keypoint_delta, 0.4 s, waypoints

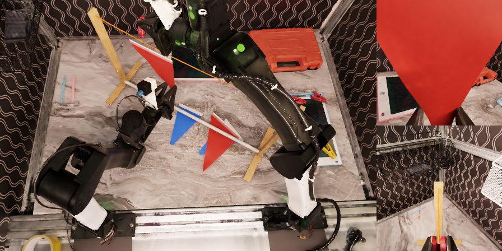R -105 452 437, -84 23 49, 51 1 86, 15. L -64 692 402, 50 -3 87, 83 -27 -49, 34. Camera 866, -1 93 37, 100 1 0

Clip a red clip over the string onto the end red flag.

R495508502507500512492500487 L498486503496509502507504496
